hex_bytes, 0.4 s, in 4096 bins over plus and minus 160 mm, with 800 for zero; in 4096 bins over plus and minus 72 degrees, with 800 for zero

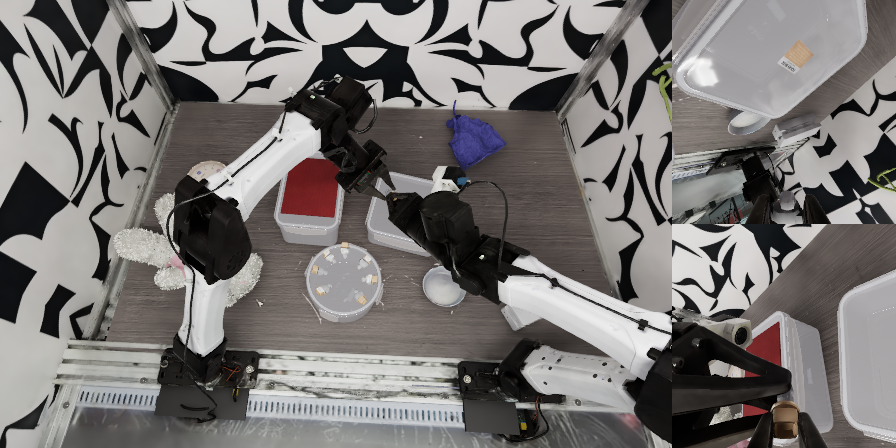R 107 639 395, -40 45 80, 63 77 -12, 12. L 92 642 420, 66 73 -19, 68 -47 56, 19. Camera 843, -1 88 47, 100 1 0

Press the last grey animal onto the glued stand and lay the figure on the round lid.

7FD83E7EE7E17FB7EEA299A67F97A77FD8C07EDFFF
